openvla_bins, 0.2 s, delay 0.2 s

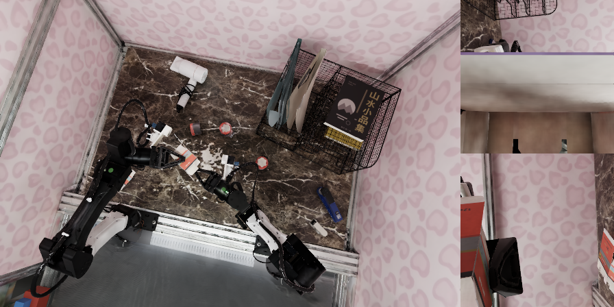R -116 62 872, -82 -56 12, -1 22 98, 0. L -156 21 800, 99 10 13, 14 -8 -99, 81. Camera 1068, 0 -18 -98

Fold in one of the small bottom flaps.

121 120 124 130 126 128 0 128 128 128 128 128 128 185
